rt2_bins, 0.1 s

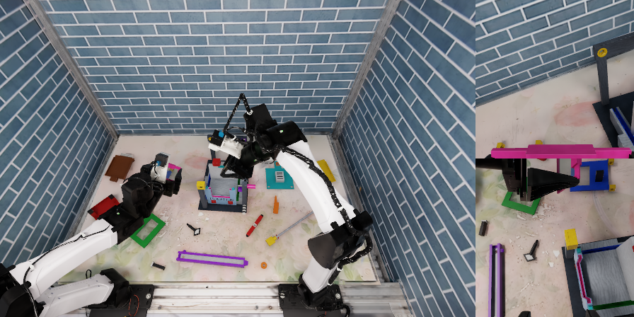R 289 -42 318, 9 70 -71, 98 -20 -8, 37. L 348 163 244, 96 -15 -25, -22 -94 -25, 81. Camera -120 -86 875, 63 1 -78, 0 -100 -2

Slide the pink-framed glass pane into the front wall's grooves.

0 128 128 128 128 128 128 155 128 128 128 128 128 128 147
